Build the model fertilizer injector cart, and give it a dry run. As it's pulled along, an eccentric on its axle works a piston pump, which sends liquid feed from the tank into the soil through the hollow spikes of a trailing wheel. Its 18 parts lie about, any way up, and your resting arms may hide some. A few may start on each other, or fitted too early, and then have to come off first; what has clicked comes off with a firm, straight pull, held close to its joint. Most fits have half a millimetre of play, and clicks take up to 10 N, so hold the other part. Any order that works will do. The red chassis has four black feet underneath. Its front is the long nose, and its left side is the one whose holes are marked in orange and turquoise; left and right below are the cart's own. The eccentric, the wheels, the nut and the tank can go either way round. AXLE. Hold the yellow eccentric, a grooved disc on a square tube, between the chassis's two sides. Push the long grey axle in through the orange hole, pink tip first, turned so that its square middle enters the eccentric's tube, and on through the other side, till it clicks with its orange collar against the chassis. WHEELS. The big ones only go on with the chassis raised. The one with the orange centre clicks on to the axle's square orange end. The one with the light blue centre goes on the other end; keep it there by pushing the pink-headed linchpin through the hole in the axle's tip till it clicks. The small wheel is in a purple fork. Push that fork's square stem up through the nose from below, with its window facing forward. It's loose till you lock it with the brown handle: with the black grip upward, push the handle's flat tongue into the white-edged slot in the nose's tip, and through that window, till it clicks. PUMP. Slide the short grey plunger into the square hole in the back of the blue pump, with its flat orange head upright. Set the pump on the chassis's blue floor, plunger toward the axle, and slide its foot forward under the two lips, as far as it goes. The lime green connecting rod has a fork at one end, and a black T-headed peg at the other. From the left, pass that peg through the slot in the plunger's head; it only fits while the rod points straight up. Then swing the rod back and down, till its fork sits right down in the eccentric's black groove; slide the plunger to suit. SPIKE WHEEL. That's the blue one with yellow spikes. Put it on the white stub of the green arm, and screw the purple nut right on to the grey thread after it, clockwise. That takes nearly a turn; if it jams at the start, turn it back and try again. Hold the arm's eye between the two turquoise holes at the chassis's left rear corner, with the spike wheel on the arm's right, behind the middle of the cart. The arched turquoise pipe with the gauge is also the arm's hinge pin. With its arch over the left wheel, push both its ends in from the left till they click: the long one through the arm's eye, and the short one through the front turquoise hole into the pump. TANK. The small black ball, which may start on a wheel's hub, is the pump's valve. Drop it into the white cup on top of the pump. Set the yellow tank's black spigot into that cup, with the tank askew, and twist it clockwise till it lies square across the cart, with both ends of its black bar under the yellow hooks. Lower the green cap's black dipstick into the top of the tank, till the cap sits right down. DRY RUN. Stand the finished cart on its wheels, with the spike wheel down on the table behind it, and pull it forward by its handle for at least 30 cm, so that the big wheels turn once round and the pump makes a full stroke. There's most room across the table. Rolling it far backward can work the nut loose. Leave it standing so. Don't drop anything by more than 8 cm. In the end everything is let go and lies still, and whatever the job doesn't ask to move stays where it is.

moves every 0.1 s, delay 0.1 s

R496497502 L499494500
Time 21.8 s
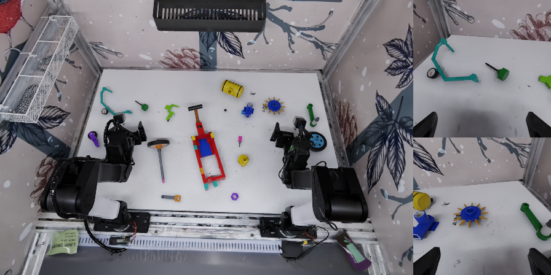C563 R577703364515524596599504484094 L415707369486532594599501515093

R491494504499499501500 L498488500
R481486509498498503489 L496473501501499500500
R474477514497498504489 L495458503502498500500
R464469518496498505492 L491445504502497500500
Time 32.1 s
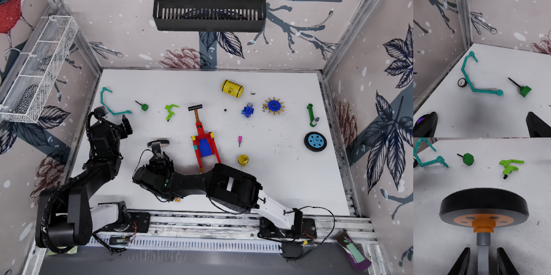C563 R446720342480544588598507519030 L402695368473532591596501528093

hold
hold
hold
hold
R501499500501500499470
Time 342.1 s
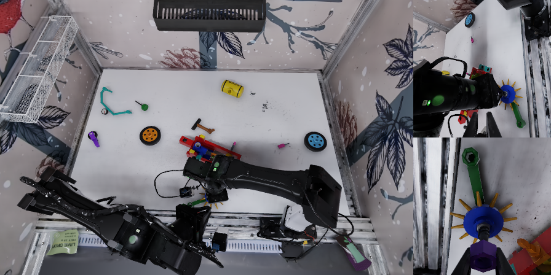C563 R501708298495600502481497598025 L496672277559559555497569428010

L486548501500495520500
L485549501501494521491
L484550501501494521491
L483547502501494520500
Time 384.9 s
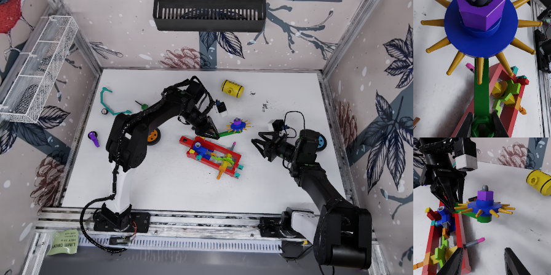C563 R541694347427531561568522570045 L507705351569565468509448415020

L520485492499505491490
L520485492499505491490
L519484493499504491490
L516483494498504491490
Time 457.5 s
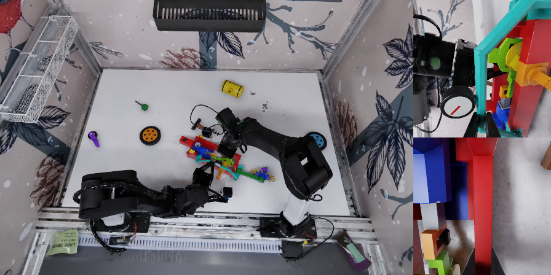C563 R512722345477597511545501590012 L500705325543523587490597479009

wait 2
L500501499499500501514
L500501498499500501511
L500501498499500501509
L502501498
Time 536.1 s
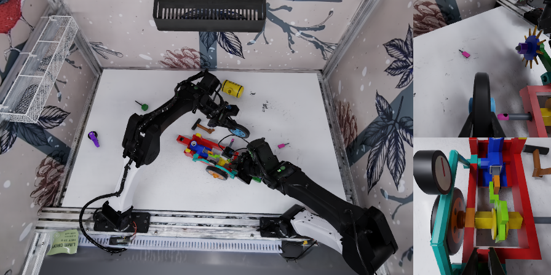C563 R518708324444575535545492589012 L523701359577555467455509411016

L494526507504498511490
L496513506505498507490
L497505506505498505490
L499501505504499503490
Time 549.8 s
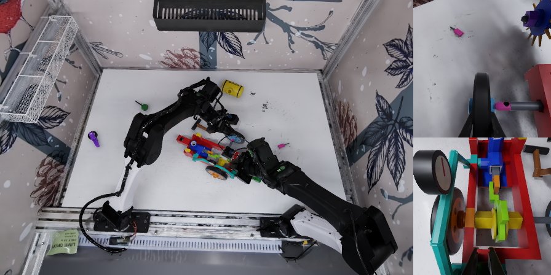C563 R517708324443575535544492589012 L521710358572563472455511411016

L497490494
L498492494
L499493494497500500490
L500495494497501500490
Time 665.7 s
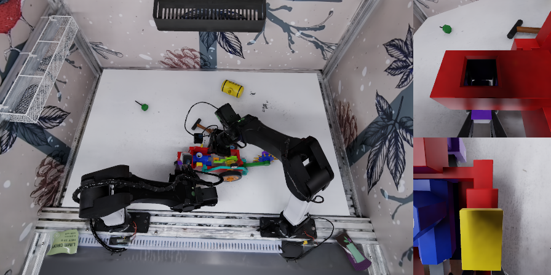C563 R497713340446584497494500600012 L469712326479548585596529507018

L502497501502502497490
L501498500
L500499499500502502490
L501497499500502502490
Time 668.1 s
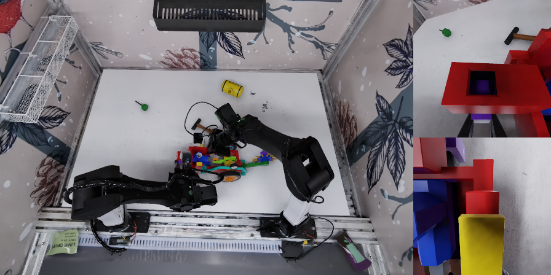C563 R496712340444583496494501600012 L470708325481548585596527506018

R501502501 L504496501
R501502501 L504497501
R501502501 L503497501
R501502500 L503497501
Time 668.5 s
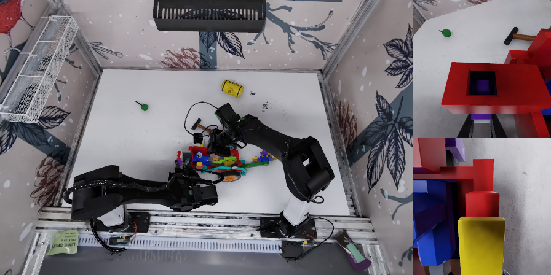C563 R496712340445583496494501600012 L470708325481548585596528505018

R501502500 L503497501
R501502500 L503498501
R501502500 L503498501
R501502500 L503498501
R501502500 L503498501
R501502500 L502498501
R501502500 L502498501
R501502500 L502498501
R500502500 L502498501
R500502500 L502498501
R500502500 L502498501
R500502500 L502498501
R500503500500500498490 L500500500501500500490
R500504500 L499502500
R499504501501500496490 L498504500
R499505501501500495490 L496507500
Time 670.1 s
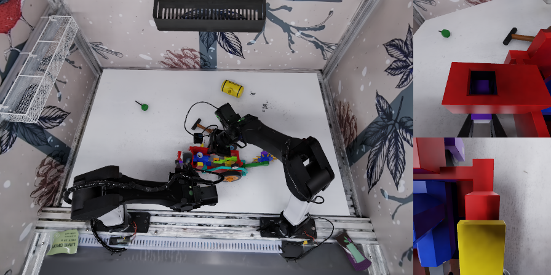C563 R497712340446584496494501600012 L470707325482548586596527505018

R498507501501500493490 L495510500501501498490
R497509501501500492490 L494514499502501497490
R496511501501500491490 L492518499502500494490
R496511501501500490490 L492519499501500493490
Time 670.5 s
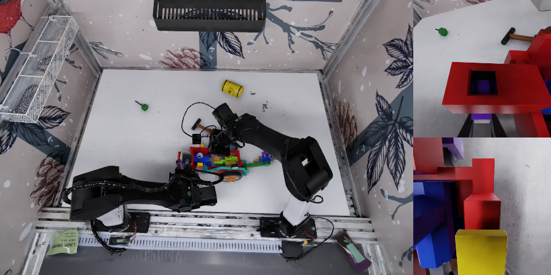C563 R497713340453588498494500600012 L471710325485548586597522504017

R496512501501500490490 L493520500501500492490
R496512502500500490490 L494520500501500492490
R497511502500500493490 L495516500500500494490
R498510502500500494490 L495515500500500494490
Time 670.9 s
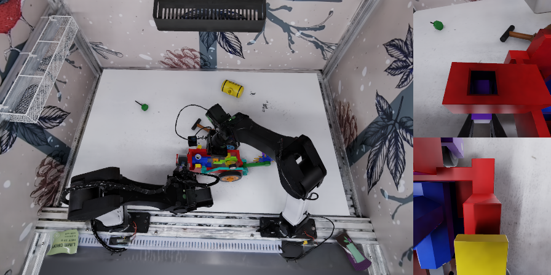C563 R496715340462593498494500600012 L470714325489548587599514504017

R498510502500500494490 L496515501500500494490
R497511502500500494490 L495516500500499494490
R497510502500500494490 L495515500499499494490
R497510502500500495490 L495514501499499494490
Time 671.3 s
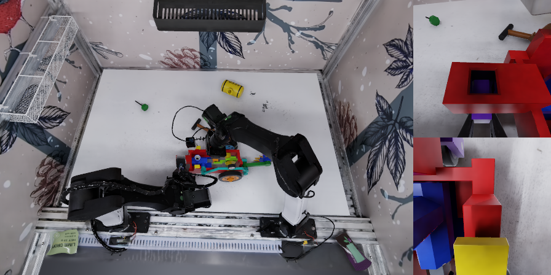C563 R497716340468595498494500600012 L470716325492548588600509504017

R497510502500500496490 L495513501499499494490
R497510502500500496490 L495511501499499494490
R497510502500500496490 L496510501499499495490
R497510503499500497490 L496509501499499495490
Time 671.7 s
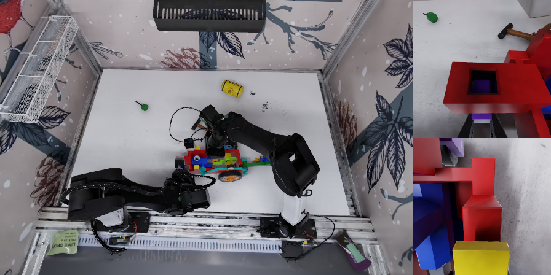C563 R496716340472596499494499600012 L470718325494547588600505504017

R498510503499500497490 L496508501499499495490
R498510503499500497490 L496507501499499494490
R498510502500500497490 L496506500498499495490
R498510502 L497505500498499495490
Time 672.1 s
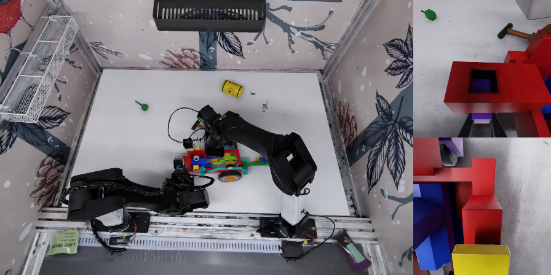C563 R496716340475597499494499600012 L470718325496547588600502504017

R499511502500500497490 L498505500498499495490
R500511502499499496490 L498505500498498495490
R500511502499499496490 L498505500498498495490
R501511502499499497490 L499504500498499495490
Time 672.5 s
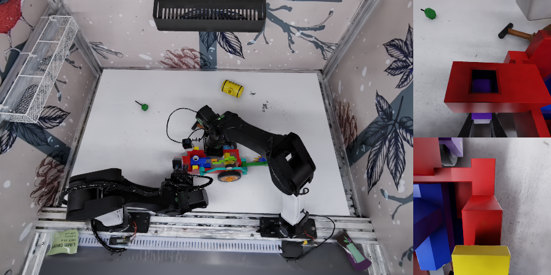C563 R496717340476597499494500600012 L469719325496548588600501504017

R501510502 L499503500499499496490
R501510502 L499502500499499497490
R501509502
R501509502
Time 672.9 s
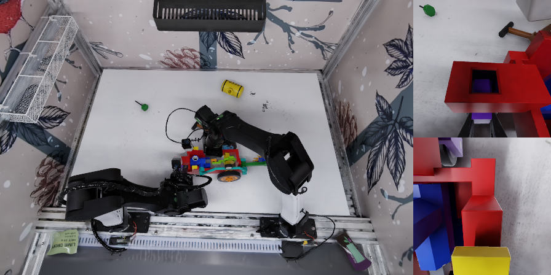C563 R495717340477597499494500600012 L469719325497548588600498504017

R501509502
R502509502
R502509502
R502509502
R502509502
R502509502
R502509502
R502508501
R501507501500500497490 L499501500500500501490
R501507501500500497490 L498501500500500502490
R501506501500500496490 L498501500500500504490
R502505500500500496490 L498501500500500505490
R502505500500501496490 L497501500500500506490
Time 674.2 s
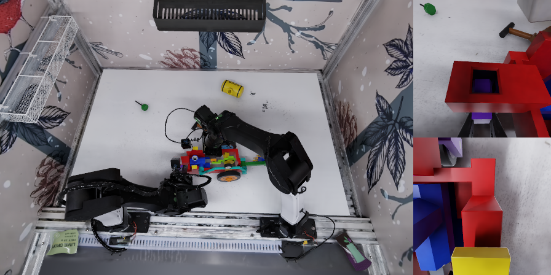C563 R495717340478598499494500600012 L469719325497548588600497505017

R502505500500501496490 L497500500500501508490
R502505500500501497490 L497500500500501509490
R502505500 L497500500500501510490
R503505500 L497500500500501511490
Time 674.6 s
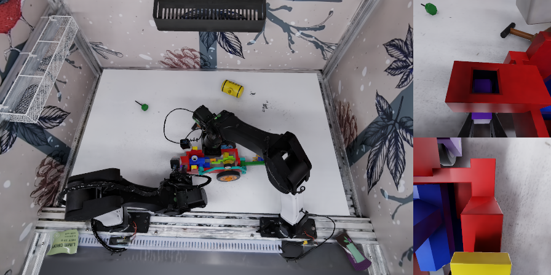C563 R495717340479598499493499600012 L469719325497548588600497505017

R503505500 L497500500500501511490
R503505500 L497500501500501512490
R503504501 L497500501500502511490
R503504501 L497500502500502510490
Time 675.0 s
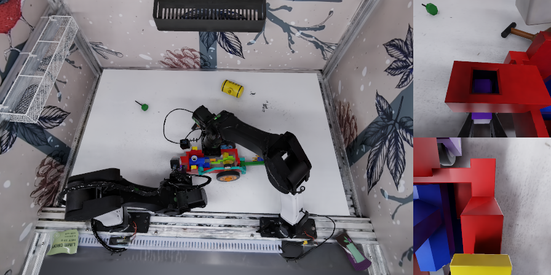C563 R495717340479598500493499600012 L469719325496548587600498506017

R503504500 L498500501500502509490
R502504500 L498500501500502509490
R502504501 L498500500500502508490
R502504500 L498500499500502508490
R502504500 L498500499501502507490
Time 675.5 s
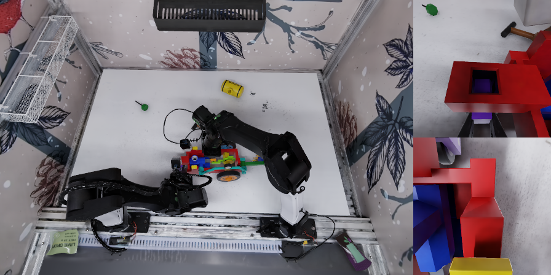C563 R495717340480598500494499600012 L469719325495549587600499506017

R502504500 L499500499501502506490
R502504500 L499500500501502506490
R502504500 L499500500501502506490
R502504500 L499500500501502506490
R502504500 L499500500501502506490
R502504500 L499500500501502506490
R502504500 L499500500501502505490
R502504499 L499500500500501504490
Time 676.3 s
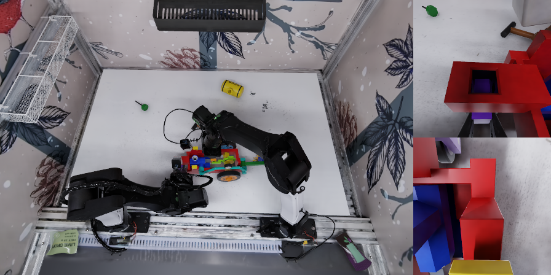C563 R495717340480598500494499600012 L469719326495548588600501505017

R501504499 L499500500500501504490
R501504499 L499500500500501503490
R501504499
R500504499
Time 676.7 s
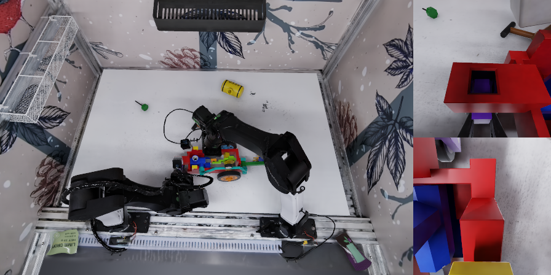C563 R496717340481598500494499600012 L469719326495548588600503505017

R500504499 L498500499
R499503499 L498501499
R498503499 L497502499
R498503499 L497503499
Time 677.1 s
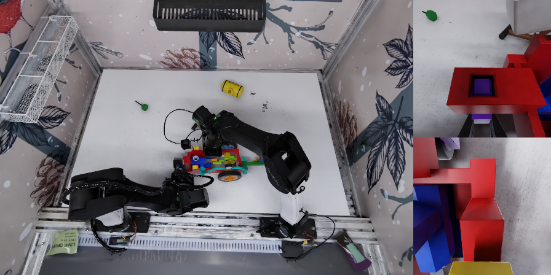C563 R496717341483598500495499600012 L470718326495546588600503504017

R497503499 L496503498
R497502498 L496504498
R496502498 L495504498
R496502498 L495504498
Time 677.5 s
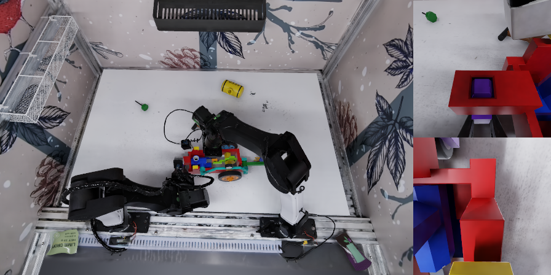C563 R497717341483599501495499600012 L470718326495546589600503504017

R496502499 L495504498
R496502499498499502490 L495504498
R495500498498499504490 L495507497497500502490
R495500498498499504490 L495506498497500502490
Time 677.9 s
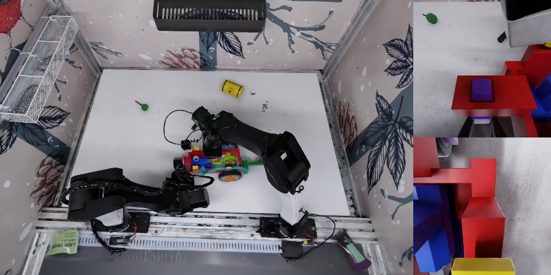C563 R497718341485599501494498600012 L470718326495545589600502504017

R495500498498499504490 L495506498497500502490
R495500498498500504490 L496506498497500502490
R496500498498500503490 L497505498
R496501499499500502490 L497504498
R497501499 L497504498498500501490
R497501499499500501490 L498503499
R498501499 L498502499
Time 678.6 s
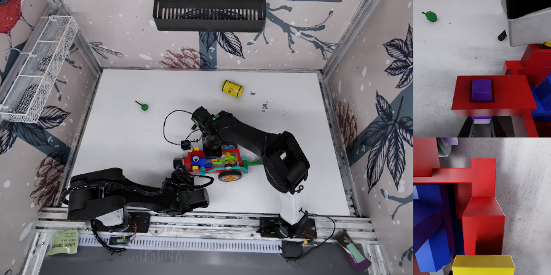C563 R497718341485599501494499600012 L470718326495546589600502504017

R498501499499500500490 L498501500500500500490
R498501499500500499490 L499499500
R499501500
R500501500500501498490 L500497501
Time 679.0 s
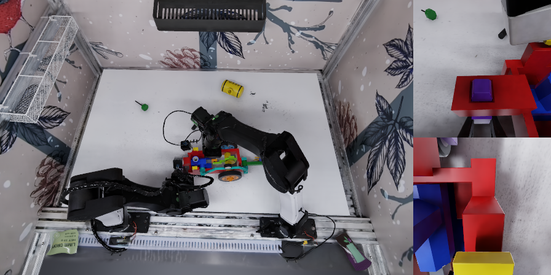C563 R496718340485599501493498600012 L470719325495547588600502504017

L500497501
R501501500500501497490 L500496501502500500490
R501501501500501497490 L501495502
R502501501501501496490 L501494502503501499490
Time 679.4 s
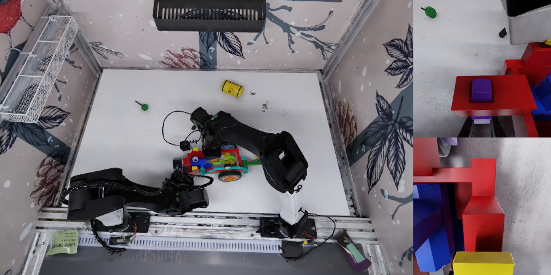C563 R496719340486599500493499600012 L469719325495548588600501505017

R503501501501501496490 L501493503504501499490
R504502501501502496490 L503492503504501499490
R505502502501502495490 L504492503504501499490
R506502502501502495490 L505493503504500499490
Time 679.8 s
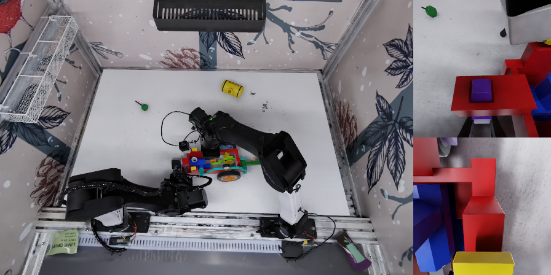C563 R495719340487599500493499600012 L469719325496548588600501504017

R506502503502502495490 L505492503504500499490
R506502503502502496490 L506492503504500498490
R506502503502502496490 L506492503504500498490
R506502503502502496490 L506492503504500497490
R506502502502502496490 L505492504504500497490
R507502502502502495490 L505492504504500497490
R507502502501502495490 L505492503504500497490
R507502502501502495490 L505492503504500498490
R506502502502502496490 L505492503504500498490
R506502503502502496490 L505493503504500498490
R506502503502502496490 L505493503504500498490
R506502502502502496490 L505493503504500498490
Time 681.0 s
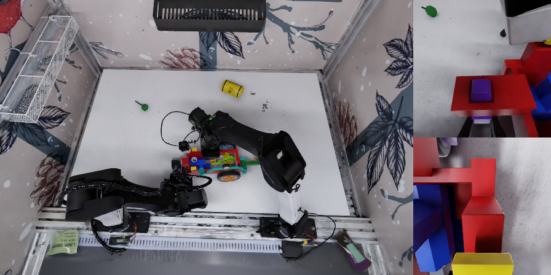C563 R495719340487599500493499600012 L469719325496548588600501504017

R506502502502501496490 L504493503504500498490
R506502502501501496490 L504493503503500498490
R506502502501501496490 L504493503503500498490
R506502502502501496490 L504494502503500498490
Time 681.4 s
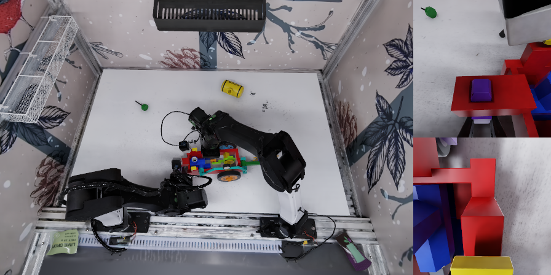C563 R496719340488599500493499600012 L469719325496547588600501504017

R505502501502501496490 L503495502502499497490
R505503501502501496490 L502495502502499497490
R504503501502501496490 L502496501502499497490
R504503501502501497490 L502496501502499498490
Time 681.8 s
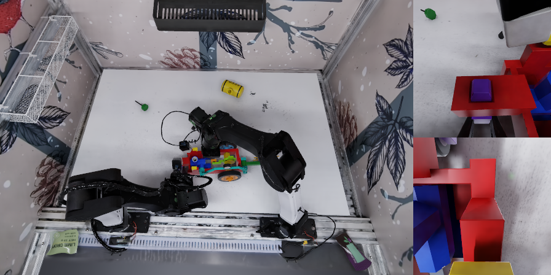C563 R496718340488599500494499600012 L469718325497547588600501503017

R504503501502501497490 L502496501
R504503501501501497490 L502496501
R504503501502501497490 L502496501
R504503501502501497490 L502496501
R504503501501501497490 L502497501
R504503501501501497490 L502497501
R504503501502501497490 L502497501
R504503501502501497490 L502497501
R504503501502501497490 L502497501
R504503501501501497490 L502497501
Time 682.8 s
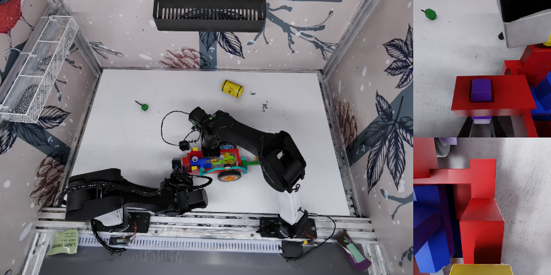C563 R496718340488599500494499600012 L469718325496547588600501504017

R504503501501501497490 L501497501
R504503501501501497490 L501497501
R504503501502501497490 L501498501
R504503501502501497490 L501498501
R504503501501501497490 L501498501
R502503501501500497490 L501500501
R501502500501500497490 L501501500501500498490
R501502500501500497490 L500503500
R501503500501500497490 L500505499500500497490
R501503500501500497490 L500505499500500497490
R501503500501500497490 L500505499500500497490
R501503500501500497490 L500505499500500497490
R501503500501500497490 L500505499500500497490
R501503500 L500505499
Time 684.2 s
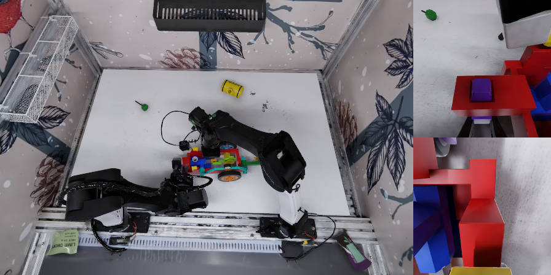C563 R496718340488599500494499600012 L469718325497546589600500504017

R500503500 L500505499
R500503500 L500504499
R500503500 L500504500
R500502500 L499503500
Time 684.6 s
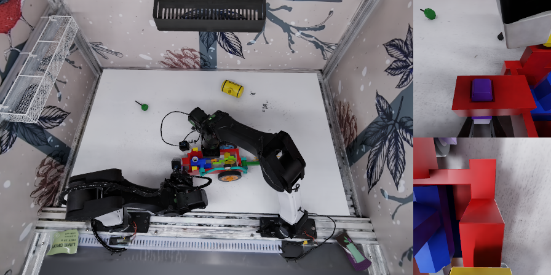C563 R496718340489599500494499600012 L470719325498546589600498503017

R500502500 L499503499
R499502500 L498502499
R499502500 L498502499
R499502500 L498502499
R499502500 L498502499
R499502500 L498502500
R499502500 L498502500
R499502500 L499502500
R499502500 L499502500
R499502500 L499501500
R499502500500500499521 L499501500
R499502500500500499521 L499502499
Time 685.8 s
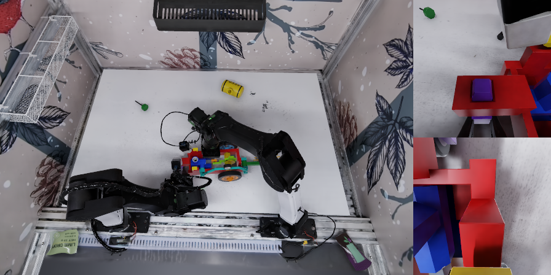C563 R496719340490600501494498600015 L470719325498546589600497504017

R499501500500500499517 L499502500
R500502494496500500500 L499501500
R499501494496500501500
R500501494496500501500
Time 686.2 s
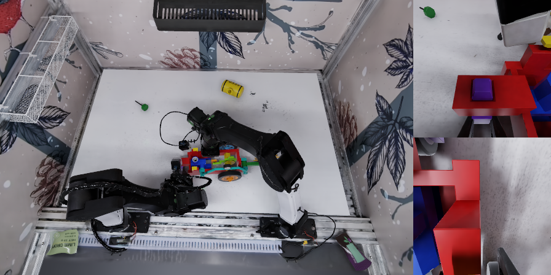C563 R496719342492600505493495600031 L470719325498546589600497504017

R500497494496500501500 L499501500499501501522
R501493494496500501500 L499501500499501501522
R501485494496500501500 L498502499499501502518
R501479493496500501500 L495507497496502507500
R500477494496501502500 L492513495493503510500
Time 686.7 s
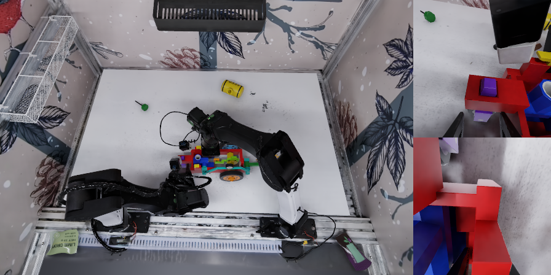C563 R497719342494600503493496600031 L472715327500540592599487506037

R499473494497501503500 L492515494492503511500
R500473495498501504500 L492515494492503511500
R500473494498501504500 L492514494492503510500
R500472495498501504500 L494512495494503508500
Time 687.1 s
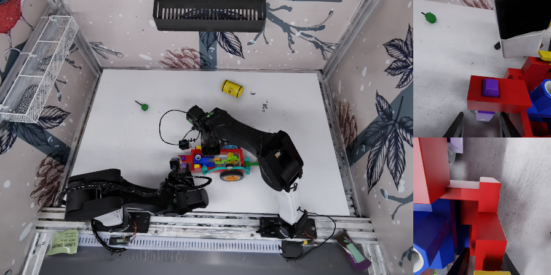C563 R498716342495600502493498600031 L471717326499542591600492505037

R498471496499501505500 L496509496495502505500
R498470497499501505500 L497507498497501503500
R499470496499501505500 L498505499
R499469496499501505500 L498503499
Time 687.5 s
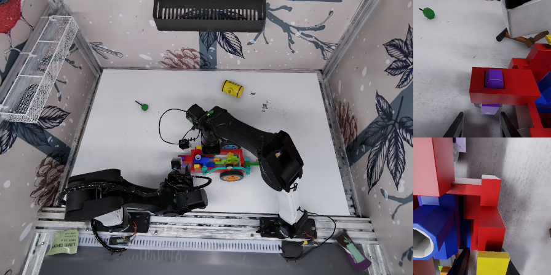C563 R498714342496600501493498600031 L470719325499546589600497503037

R499472496499501505500 L499502500
R499475496500501505500 L499500500
R499477496500501505500
R499477496500501506500
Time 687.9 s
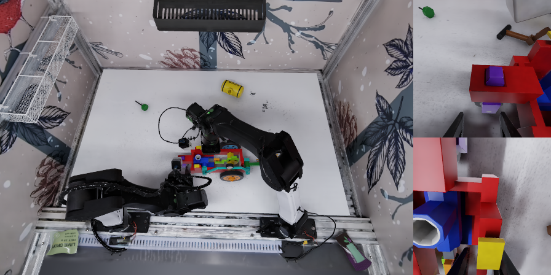C563 R498713342496600501493498600031 L470719325498546589600497503037

R499477496500501506500
R499477496500501506500
R499478497500501505500
R499483498500500504500
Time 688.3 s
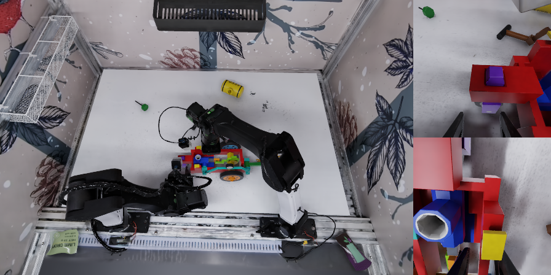C563 R497710341493600501493499600031 L470719325498546589600497503037

R499490500
R499497500
hold
hold
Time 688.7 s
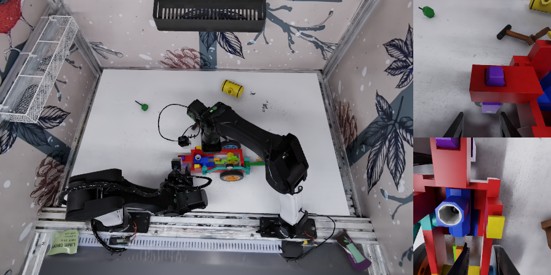C563 R497707340491600501493499600031 L470719325498546589600497503037

R500501502
R500502501
R500502501
R500502501
R500502501
R500502501
R500502501
R500500504500503500500 L499499499
R501498508500505501500 L499499498
R503494516500511501500 L499499497
R505493521500516502500 L500498496
